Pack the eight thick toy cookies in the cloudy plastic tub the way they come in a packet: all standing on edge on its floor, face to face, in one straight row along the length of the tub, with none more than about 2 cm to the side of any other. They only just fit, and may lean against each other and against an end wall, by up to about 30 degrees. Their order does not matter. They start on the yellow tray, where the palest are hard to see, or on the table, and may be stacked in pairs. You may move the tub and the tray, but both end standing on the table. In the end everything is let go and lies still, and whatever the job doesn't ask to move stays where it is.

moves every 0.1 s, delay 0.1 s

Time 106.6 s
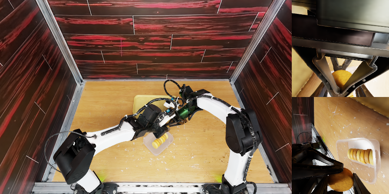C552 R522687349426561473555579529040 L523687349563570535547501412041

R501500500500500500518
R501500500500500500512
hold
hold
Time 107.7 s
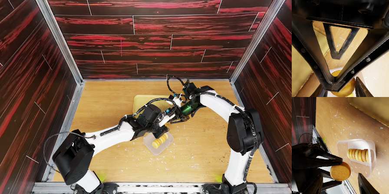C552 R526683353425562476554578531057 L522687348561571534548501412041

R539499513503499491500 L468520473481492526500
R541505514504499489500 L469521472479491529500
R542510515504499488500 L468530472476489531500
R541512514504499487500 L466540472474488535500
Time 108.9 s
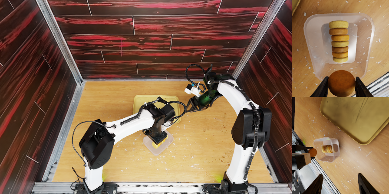C552 R552680366439578491569559542057 L509697335505600502563498422041

R503508497496499498500 L489511493496498508500
R503507497496499499500 L490511493496498508500
R502506498497499499500 L491510494497498507500
R502504498 L494506496498499505500
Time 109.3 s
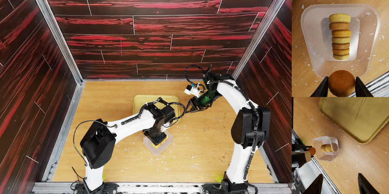C552 R552681366440579489569559541057 L507699333501600500564499423041

L496502498
L498501499
hold
hold
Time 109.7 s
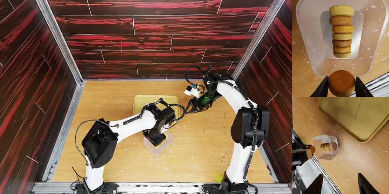C552 R553682365440579487569559541057 L506700333497600499565501424041

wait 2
L501513500
L502525500
L502533500
L502536500
L503530503
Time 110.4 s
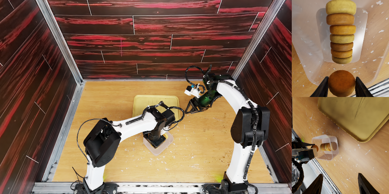C552 R553682365440579487569559541057 L505706332496600498565501424041

L505525504
L505518504
L503515503
L501510502
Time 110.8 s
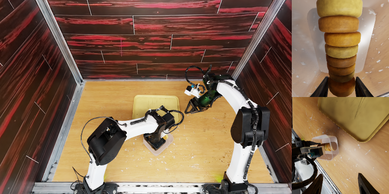C552 R553682365440579487569559541057 L506713333497600498564501424041

L500508501
L500506501
L499506500
L499505500
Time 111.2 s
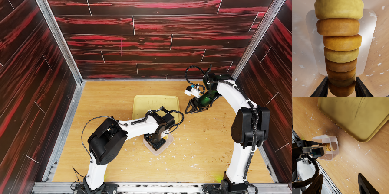C552 R553682365440579487569559541057 L507714333497600498564501424041

L499505500
L499503500
L499502500
hold
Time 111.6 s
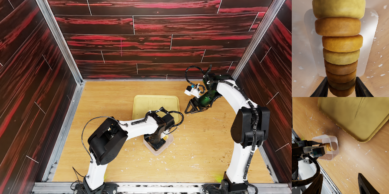C552 R553682365440579487569559541057 L507715333497600499564501424041

hold
hold
hold
L500500500499500500514
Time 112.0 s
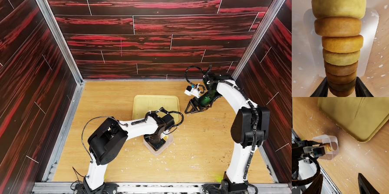C552 R553682365440579487569559541057 L507715333498600499564501424041

hold
hold
L500499499500500500490
L501499500500500500490
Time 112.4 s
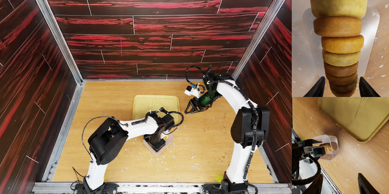C552 R553682365440579487569559541057 L506716333497600498564501424052

L500499500500500500494
hold
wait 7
L501488501
L502477502
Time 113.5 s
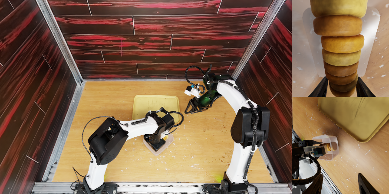C552 R553682365440579487569559541057 L506716333497600498564501424044

L504460504
L505447504
L506439505
L506434505
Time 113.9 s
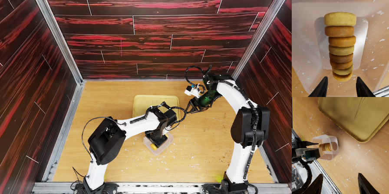C552 R553682366440579487569559541057 L509706335497600499565501424044

L504442505499500500520
L501455502498500502520
L495480496496501504511
L493497494495501505500
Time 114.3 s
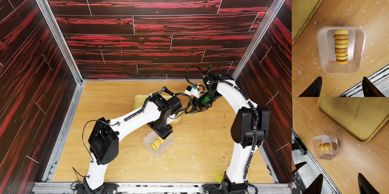C552 R553682366440579487569559541057 L513687339502600502565501424064

L493504494496501504500
L497503497498501502500
L500501498
hold
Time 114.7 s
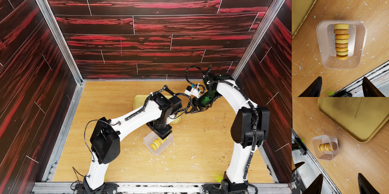C552 R553682366440579487569559541057 L511686337498600499565501424064

hold
hold
hold
hold
hold
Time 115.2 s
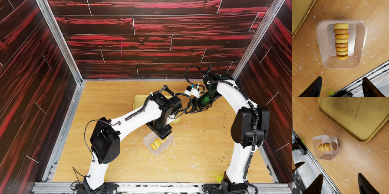C552 R553682366440579487569559541057 L511687337497600499564501423064

hold
hold
hold
hold
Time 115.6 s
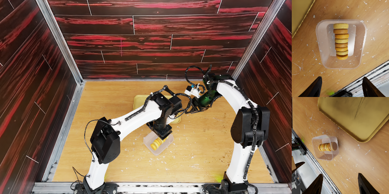C552 R553682366440579487569559541057 L511687337497600499564501423064

hold
hold
